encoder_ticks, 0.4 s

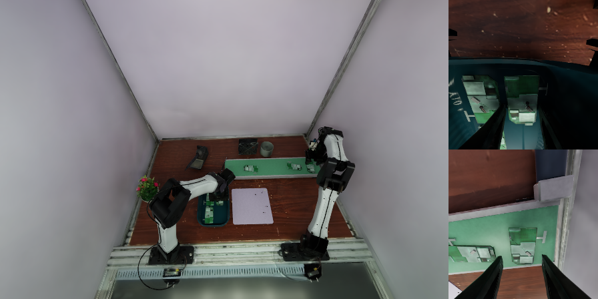R joints -22 142 135 -79 1 -13, 452 -484 68, 0 1 -100, -16 -99 -1, 55. L joints -42 108 67 -43 -6 -43, 268 85 19, 12 1 -99, 1 -100 -1, 48. Camera -106 35 898, 64 1 -77, -2 -100 -3
1799,3662,3580,1149,2054,1902,55,1575,3274,2805,1559,1977,1562,48

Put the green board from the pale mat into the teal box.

1798,3646,3520,1192,2055,1902,56,1576,3244,2842,1491,1977,1562,58
